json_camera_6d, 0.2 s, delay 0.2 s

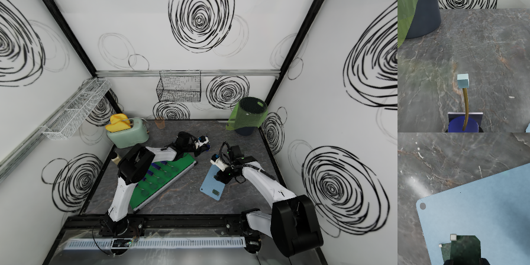R 110 251 719, -47 51 72, 67 -32 66, 22. L 55 98 849, 90 2 43, 24 81 -54, 19. Camera 801, 0 -64 -77
{"right": {"position": [0.110, 0.251, 0.719], "rotation": [-0.570, -0.799, 0.193, 0.675, -0.321, 0.665], "gripper": 0.022}, "left": {"position": [0.055, 0.098, 0.849], "rotation": [0.355, -0.592, -0.724, 0.238, 0.806, -0.542], "gripper": 0.019}}

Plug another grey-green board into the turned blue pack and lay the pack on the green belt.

{"right": {"position": [0.073, 0.204, 0.683], "rotation": [-0.428, -0.841, 0.331, 0.663, -0.043, 0.748], "gripper": 0.000}, "left": {"position": [-0.001, 0.070, 0.812], "rotation": [0.419, -0.404, -0.813, 0.342, 0.900, -0.271], "gripper": 0.000}}
